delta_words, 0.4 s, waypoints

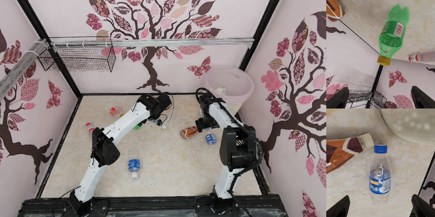R 258 770 484, 24 97 9, 96 -25 15, 89. L -139 676 536, -52 64 56, -48 32 -81, 89. Camera 887, 0 77 63, 100 1 0

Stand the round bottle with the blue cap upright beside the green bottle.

R right 3 down 9 near 11 tipnear 4 tipright 2 open 1 L left 38 up 26 away 24 tipaway 14 ccw 16 tipright 12 open 1
